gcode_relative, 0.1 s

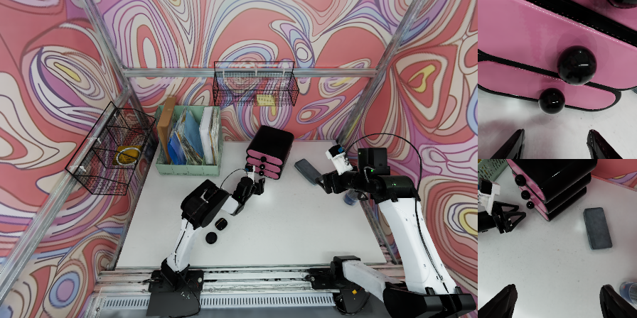R 276 -259 292, 63 26 -73, 38 -93 0, 73. L 437 -37 46, 79 -52 -34, -40 -84 35, 55. Camera -127 67 881, 64 -1 -77, -1 -100 0

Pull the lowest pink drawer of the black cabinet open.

T1 G91 G1 X0.0 Y0.0 Z0.0 A0.0 B0.0 C0.0 S73.5
T2 G91 G1 X9.4 Y-4.7 Z-2.2 A0.0 B0.0 C0.0 S54.4
